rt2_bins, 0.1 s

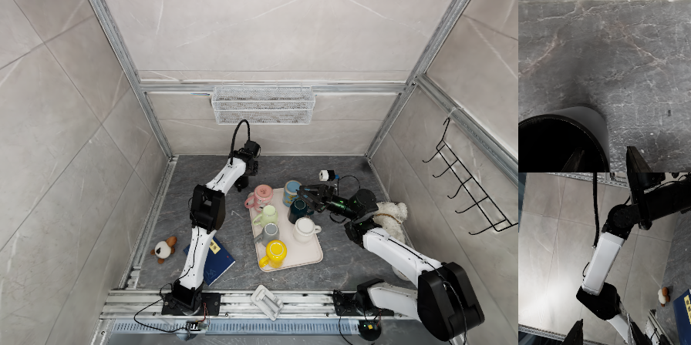R 290 -82 304, 37 92 11, 19 4 -98, 35. L 554 122 95, 50 1 -86, 0 -100 -1, 34. Camera -116 68 891, 64 0 -77, 0 -100 0

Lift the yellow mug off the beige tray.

0 128 128 128 128 128 128 162 123 128 138 129 128 125 162
